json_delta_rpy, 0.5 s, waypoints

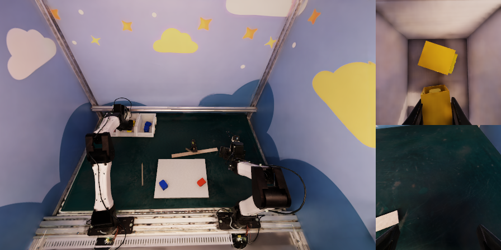R 368 -337 60, 77 -16 -62, -22 -97 -2, 97. L 591 337 42, 48 -2 -88, -4 -100 0, 34. Camera -156 -26 891, 67 -5 -74, -4 -100 3

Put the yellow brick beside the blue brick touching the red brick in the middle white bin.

{"right": {"position": {"x": 0.0, "y": -0.1, "z": 0.0}}, "left": {"position": {"x": 2.8, "y": -1.0, "z": -3.6}, "rotation": {"roll": 0.1, "pitch": -0.8, "yaw": 0.0}, "grip": 0.50}}
